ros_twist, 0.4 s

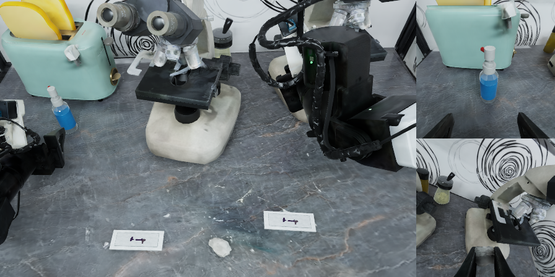R 404 -177 217, 96 -10 -25, 3 -88 47, 23. L 393 327 75, 97 -7 -23, -7 -100 1, 72. Camera -59 3 553, 66 -1 -75, -4 -100 -2

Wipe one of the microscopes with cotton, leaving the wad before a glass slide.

right_twist: {linear: {x: -0.098, y: 0.012, z: -0.038}, angular: {x: -0.19, y: 0.42, z: 0.29}}
right_gripper: {position: 0.015}
left_twist: {linear: {x: 0.000, y: 0.000, z: 0.000}, angular: {x: 0.00, y: 0.00, z: 0.00}}
left_gripper: {position: 0.072}
